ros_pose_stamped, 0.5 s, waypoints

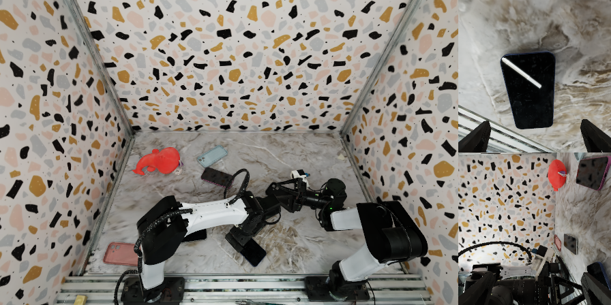R 279 -125 169, 25 97 -3, -3 -2 -100, 94. L 155 -7 75, 3 -3 -100, 67 -74 4, 94. Camera -136 61 893, 64 -1 -77, -1 -100 1
right_pose: {position: {x: 0.2793, y: -0.1250, z: 0.1690}, orientation: {x: -0.710, y: 0.099, z: -0.079, w: 0.693}}
right_gripper: {position: 0.0940}
left_pose: {position: {x: 0.1554, y: -0.0069, z: 0.0754}, orientation: {x: 0.934, y: 0.358, z: 0.011, w: 0.018}}
left_gripper: {position: 0.0940}

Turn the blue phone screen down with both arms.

right_pose: {position: {x: 0.2738, y: -0.1218, z: 0.1746}, orientation: {x: -0.704, y: 0.081, z: -0.070, w: 0.702}}
left_pose: {position: {x: 0.1477, y: -0.0017, z: 0.0748}, orientation: {x: 0.931, y: 0.364, z: -0.003, w: -0.006}}
